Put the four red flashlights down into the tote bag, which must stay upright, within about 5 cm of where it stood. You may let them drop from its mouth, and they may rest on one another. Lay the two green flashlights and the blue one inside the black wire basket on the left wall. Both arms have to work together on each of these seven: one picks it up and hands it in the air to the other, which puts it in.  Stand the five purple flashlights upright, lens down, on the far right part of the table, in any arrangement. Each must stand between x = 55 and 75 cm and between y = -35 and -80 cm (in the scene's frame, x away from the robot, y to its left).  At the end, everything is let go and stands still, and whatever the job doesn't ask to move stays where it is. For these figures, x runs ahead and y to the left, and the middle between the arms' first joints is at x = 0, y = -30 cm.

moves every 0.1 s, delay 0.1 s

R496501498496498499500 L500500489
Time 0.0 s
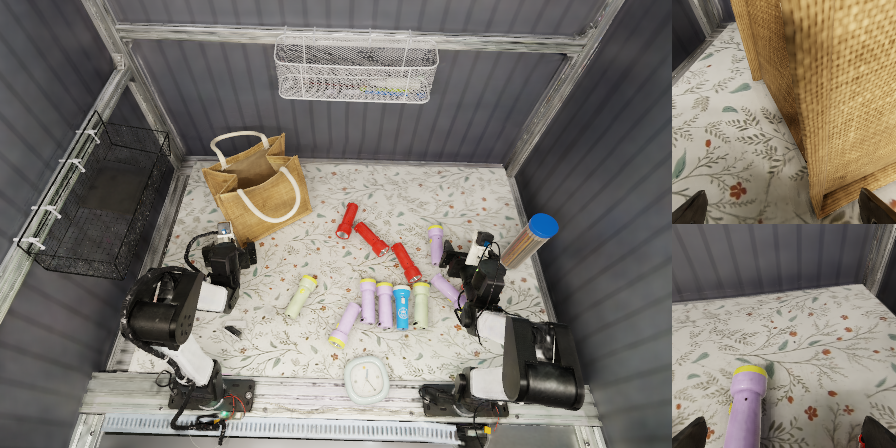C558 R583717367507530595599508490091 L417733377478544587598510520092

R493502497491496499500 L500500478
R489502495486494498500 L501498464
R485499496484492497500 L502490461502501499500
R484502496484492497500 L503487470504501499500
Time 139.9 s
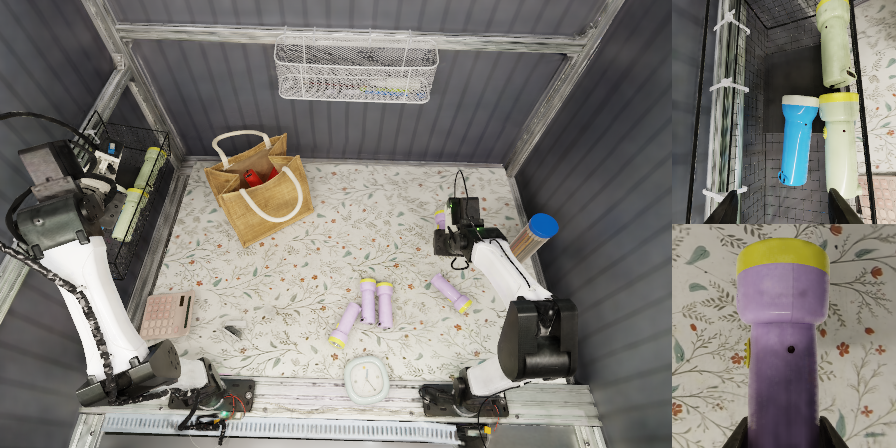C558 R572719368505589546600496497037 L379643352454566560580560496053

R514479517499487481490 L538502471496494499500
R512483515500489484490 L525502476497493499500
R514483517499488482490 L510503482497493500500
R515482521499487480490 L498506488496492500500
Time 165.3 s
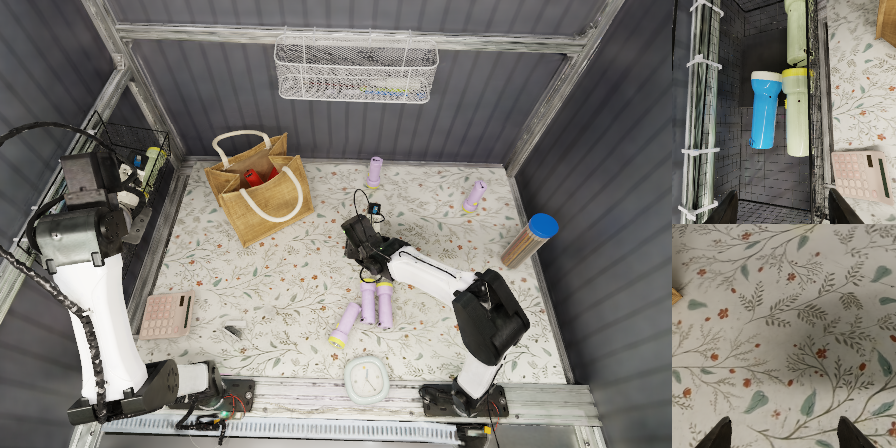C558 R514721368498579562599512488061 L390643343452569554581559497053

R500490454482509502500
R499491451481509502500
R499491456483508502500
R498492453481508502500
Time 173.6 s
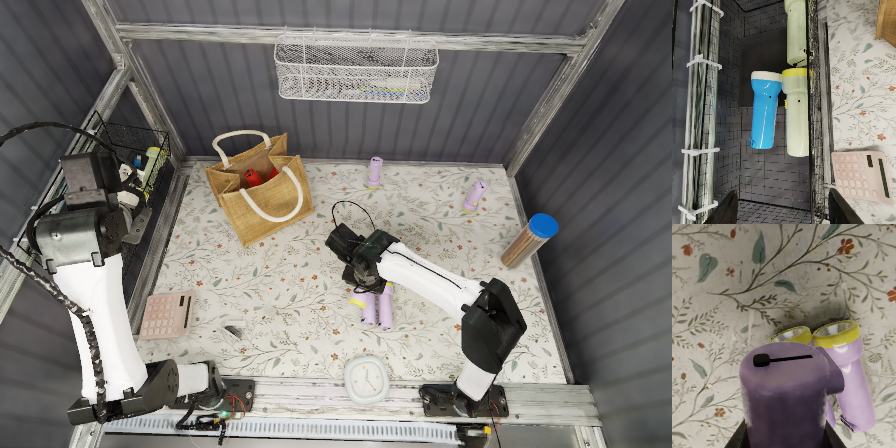C558 R515718340506597522593503464036 L390643343452569554581559497053

R516473549524492501490
R516471551525492502490
R516469554526492502490
R515469552525493502490
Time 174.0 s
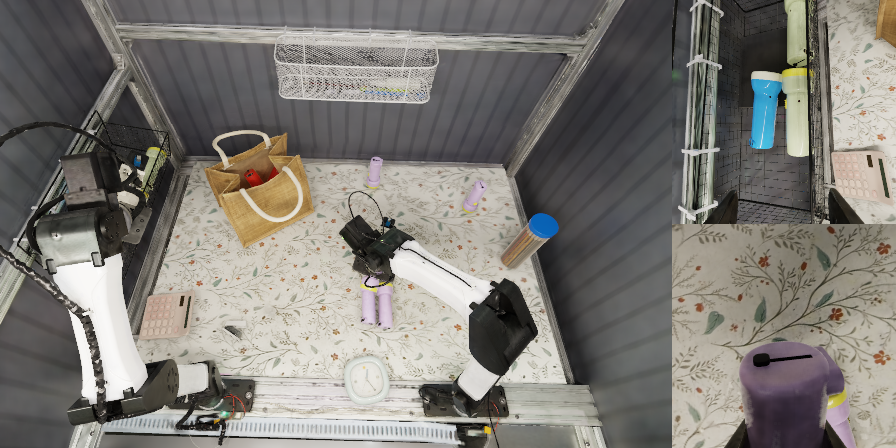C558 R522717352507593537595505470036 L390643343452569554581559497053

R515467554526493502490
R514466555527493502490
R514465553526493502490
R514462555528493502490
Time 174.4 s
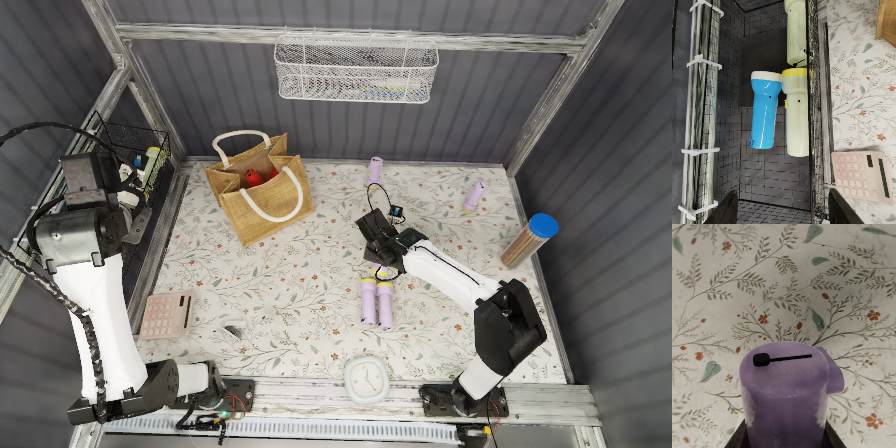C558 R529717363507586551597506476036 L390643343452569554581559497053

R513459556529492502490
R513458554529493502490
R513456556530493502490
R513454558531492502490
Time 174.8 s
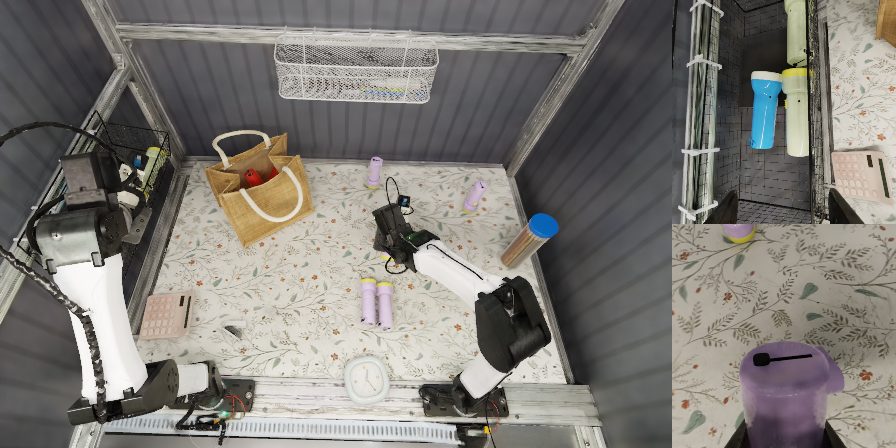C558 R535717375506577564598507483036 L390643343452569554581559497053

R512456555529492502490
R511458556529492502490
R510461556529491501490
R509464552527491501490
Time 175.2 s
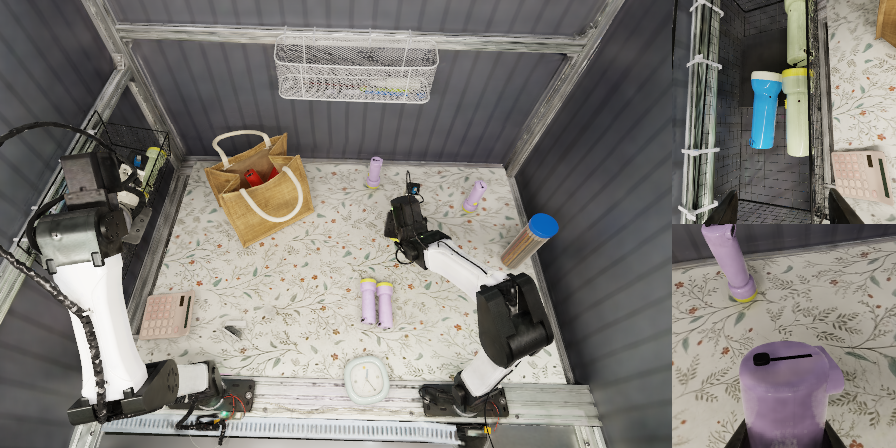C558 R541713388504563578599508489036 L390643343452569554581559497053

R511462553528491501490
R512458554530491501490
R511457552530492501490
R510456552530491501490
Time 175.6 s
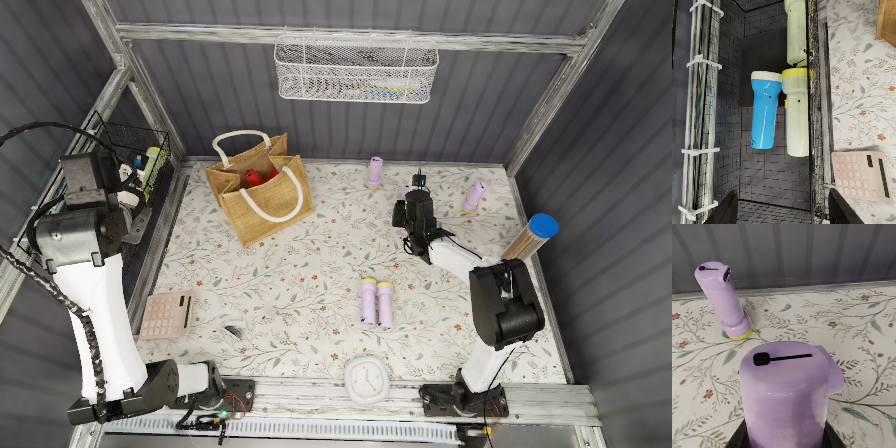C558 R547714401500551586600506496036 L390643343452569554581559497053

R509453554532491501490
R507448552531491501490
R501449554532492501490
R495452554532492501490
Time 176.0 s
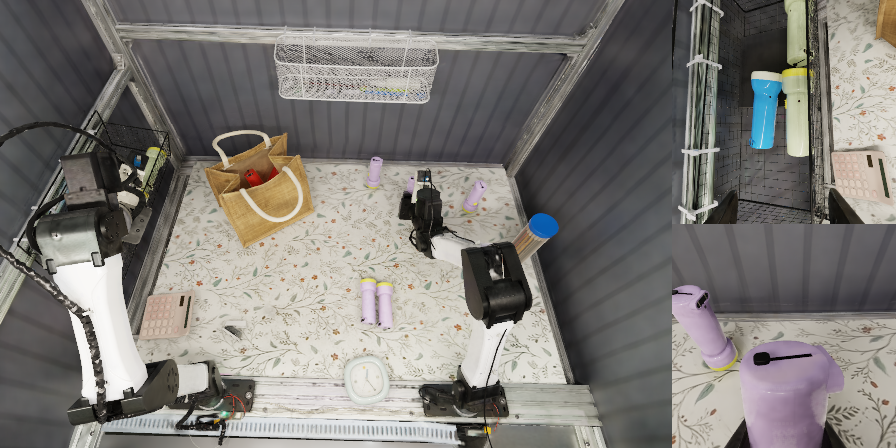C558 R553718414496538593600505502036 L390643343452569554581559497053

R492456549530493501490
R490465544527494500490
R491466540525495500490
R491464539525496500490
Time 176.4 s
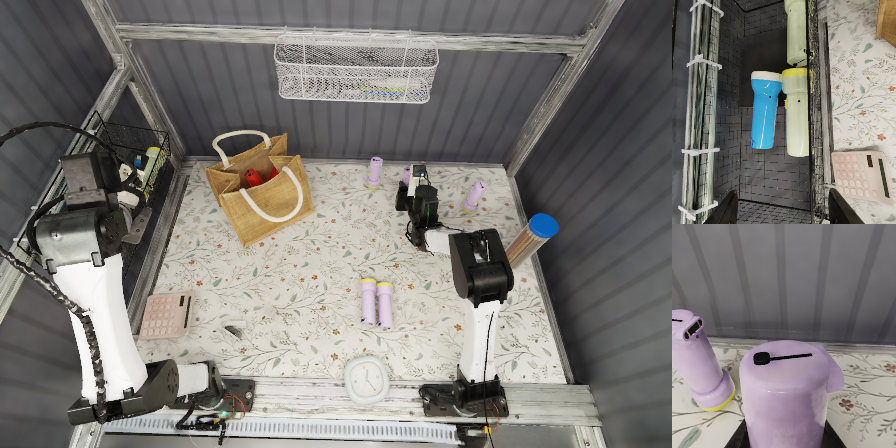C558 R550722426492526596600503508036 L390643343452569554581559497053

R491463534523496501490
R492462528521496501490
R493460524520496501490
R494460521519497501490
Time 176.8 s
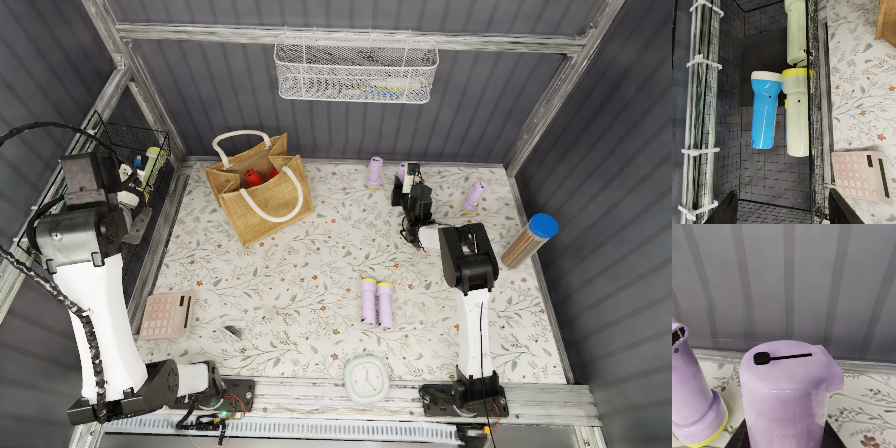C558 R548726433490520598600502509036 L390643343452569554581559497053

R494460518518497501490
R495461516517498501490
R496462515516498501490
R496464515515498501490
